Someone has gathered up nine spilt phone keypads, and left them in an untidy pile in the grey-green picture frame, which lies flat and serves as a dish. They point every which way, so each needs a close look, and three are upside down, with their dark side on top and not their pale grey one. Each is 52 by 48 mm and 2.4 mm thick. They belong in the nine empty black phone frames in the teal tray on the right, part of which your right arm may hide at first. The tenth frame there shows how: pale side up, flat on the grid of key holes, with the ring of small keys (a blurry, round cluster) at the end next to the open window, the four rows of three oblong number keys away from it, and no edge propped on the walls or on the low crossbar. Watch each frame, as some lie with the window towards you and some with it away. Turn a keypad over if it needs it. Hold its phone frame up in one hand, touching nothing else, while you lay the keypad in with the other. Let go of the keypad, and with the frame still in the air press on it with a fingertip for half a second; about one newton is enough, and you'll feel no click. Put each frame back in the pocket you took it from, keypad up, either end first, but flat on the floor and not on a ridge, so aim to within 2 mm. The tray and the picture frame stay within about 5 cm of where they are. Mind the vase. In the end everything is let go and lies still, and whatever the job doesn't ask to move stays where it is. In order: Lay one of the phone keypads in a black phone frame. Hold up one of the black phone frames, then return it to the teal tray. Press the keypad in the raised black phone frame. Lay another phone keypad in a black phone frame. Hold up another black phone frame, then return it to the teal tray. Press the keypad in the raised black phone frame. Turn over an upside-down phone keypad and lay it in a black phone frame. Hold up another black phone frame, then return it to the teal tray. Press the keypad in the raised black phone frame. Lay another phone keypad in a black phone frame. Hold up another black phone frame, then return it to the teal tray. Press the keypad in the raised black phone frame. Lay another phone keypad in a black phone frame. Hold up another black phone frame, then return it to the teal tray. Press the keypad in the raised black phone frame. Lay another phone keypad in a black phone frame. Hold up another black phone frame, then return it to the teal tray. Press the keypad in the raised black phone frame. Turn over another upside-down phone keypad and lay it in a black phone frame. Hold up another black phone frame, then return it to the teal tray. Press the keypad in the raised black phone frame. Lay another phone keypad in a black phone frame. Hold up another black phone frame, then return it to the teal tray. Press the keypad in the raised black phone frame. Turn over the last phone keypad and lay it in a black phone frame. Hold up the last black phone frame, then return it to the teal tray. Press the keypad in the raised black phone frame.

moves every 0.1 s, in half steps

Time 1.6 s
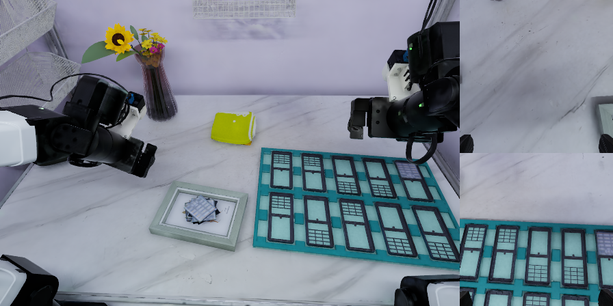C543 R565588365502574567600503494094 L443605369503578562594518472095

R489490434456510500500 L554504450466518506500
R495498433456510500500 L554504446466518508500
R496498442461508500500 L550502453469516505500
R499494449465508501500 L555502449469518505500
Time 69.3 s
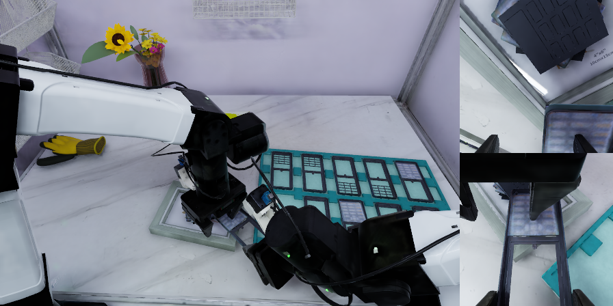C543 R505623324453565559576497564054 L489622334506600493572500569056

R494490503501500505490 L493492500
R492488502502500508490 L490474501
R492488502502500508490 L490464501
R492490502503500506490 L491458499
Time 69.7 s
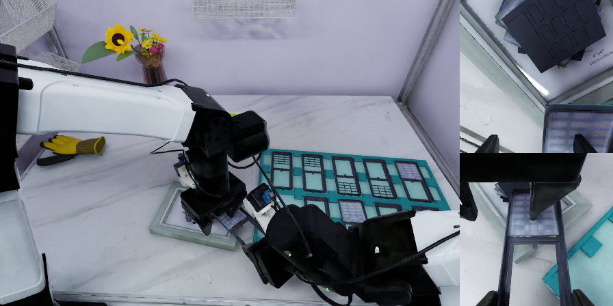C543 R505622324451564560576498564054 L488620334505600493572501569056

R495496501 L494466499
L499472497
R502504501 L502476497
R503504499 L502478497
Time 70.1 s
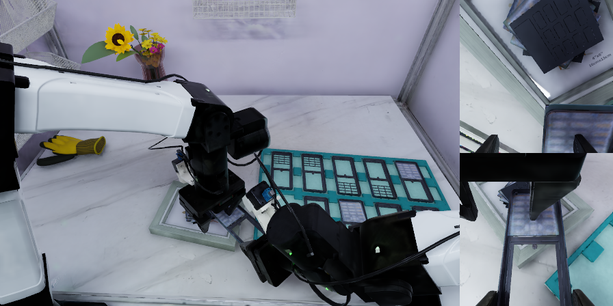C543 R504621324450562560576499564054 L487619335503600494572502569056

R503506499 L502480497
R503506499 L505480496
R504506500 L505482496
R506508501 L505484499
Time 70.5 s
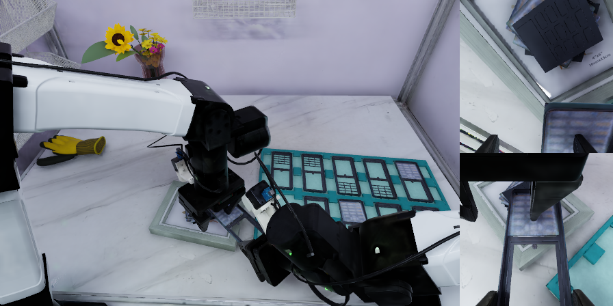C543 R503621325449561561577500564054 L487618335502600494572503569056

R507510500 L505488499
R508510498499500495490 L504490498
R508510498497500494490 L504490498
R508512498497500494490 L503492499
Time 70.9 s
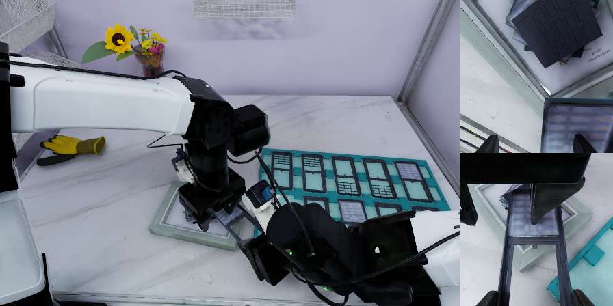C543 R503620325449560561577500564054 L488617334504600492572503569056

R508512498497500494490 L502494501
R509514496497498494490 L500496504
R509514496497498494490 L500496504
R509514496497498494490 L500496504
R507512495497498494490 L500498504
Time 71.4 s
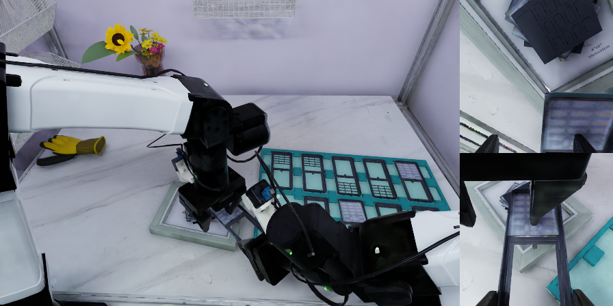C543 R503620325449561561577500564054 L488616334505600492572502569056

R506512494497498494490 L498498503
R506510494498498496490
R502506497
R501504498
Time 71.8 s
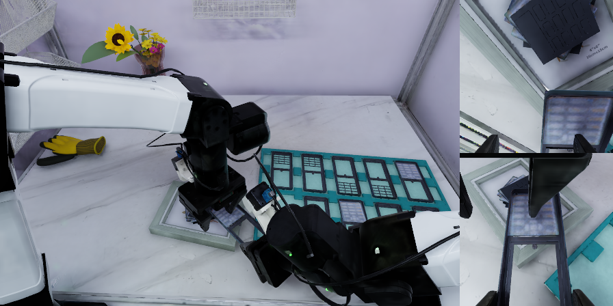C543 R504621324450562560576499564054 L488616334505600493572502569056

hold
hold
hold
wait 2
R500500500 L496486502
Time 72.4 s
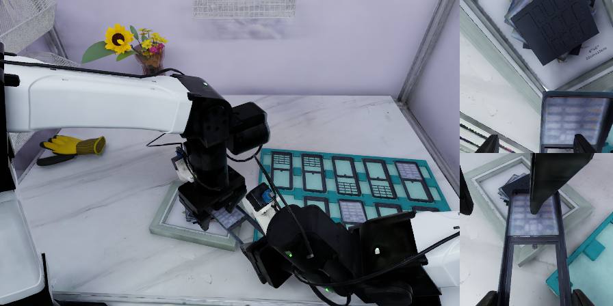C543 R504622324450563560576499565054 L488616334504600493572502569056

L494474506
R507502500 L484462516
R514502499 L473456526
R522498501502512501490 L458468524507502495529
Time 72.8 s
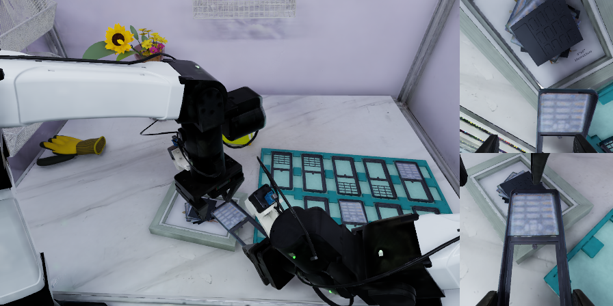C543 R505622324450562560576499565054 L486610337506600494571499570063

R526494503500524500490 L450482519514506487529
R537494512501538498490 L435494513521510480515
R545492519502546501490 L430502517526510475500
R543488534504554505490 L429506526530512469500
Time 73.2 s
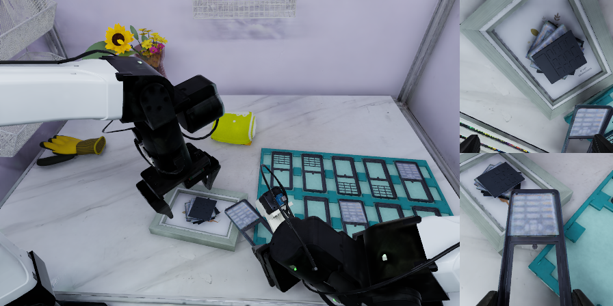C543 R511624325460564566584498554054 L473607338516599503572486568085

R541488542506556506490 L435506529533514466500
R530486536506544506490 L462506526527514474500
R525490537508544507490 L467504525525516473500
R524494542507548508490 L462506526527516469500
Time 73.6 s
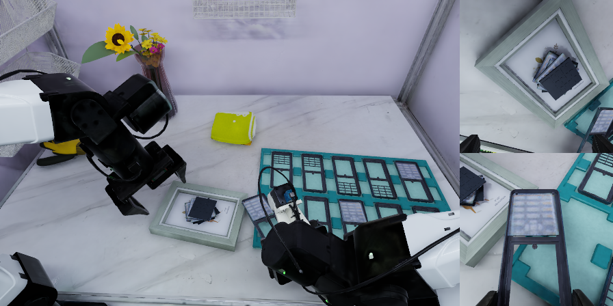C543 R516625329474564572593497536054 L461607341529594516570468564085

R518494538508542507490 L464512519521514475500
R512498535509542508490 L465504517524516475500
R510498531508538509490 L476500518524520475500
R507498532510540510490 L467506518522516474500
